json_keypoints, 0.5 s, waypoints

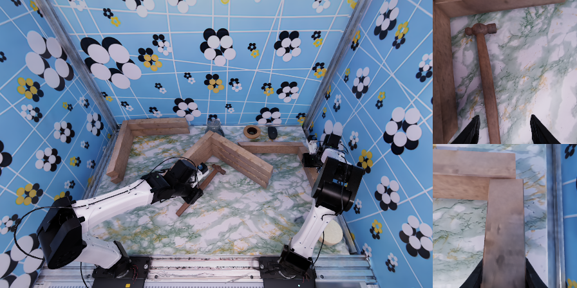R 451 -496 54, 51 0 -86, 2 -100 1, 35. L 258 36 132, 38 -39 -84, -72 -69 0, 56. Camera -118 -59 882, 64 1 -77, 1 -100 -1
{"right": {"points": [390.5, -496.7, 157.6, 450.6, -468.7, 53.8, 451.9, -523.6, 54.3]}, "left": {"points": [213.2, 82.3, 232.9, 231.0, 9.5, 131.6, 285.8, 62.4, 131.9]}}

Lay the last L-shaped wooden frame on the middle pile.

{"right": {"points": [396.2, -498.5, 209.2, 470.6, -489.3, 114.9, 471.3, -509.3, 115.7]}, "left": {"points": [213.3, 82.3, 232.3, 231.2, 9.3, 131.3, 286.2, 62.4, 131.5]}}
